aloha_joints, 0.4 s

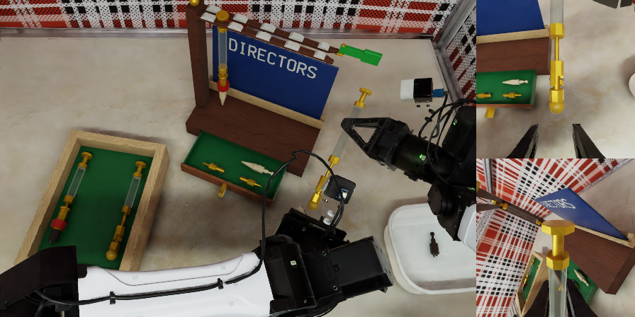R joints -6 75 34 15 -52 37, 354 -215 194, 65 71 -26, 24 -52 -82, 14. L joints -78 115 88 -32 -42 -38, 209 -140 141, 73 -23 -64, -40 -91 -14, 32. Camera -6 0 755, 47 -4 -88, -2 -100 3
[-1.366, 2.003, 1.529, -0.564, -0.736, -0.668, 0.37, -0.107, 1.303, 0.595, 0.261, -0.910, 0.645, 0.16]

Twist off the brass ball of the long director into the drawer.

[-1.309, 2.052, 1.511, -0.421, -0.699, -0.584, 0.38, -0.107, 1.303, 0.595, 0.261, -0.910, 0.645, 0.00]
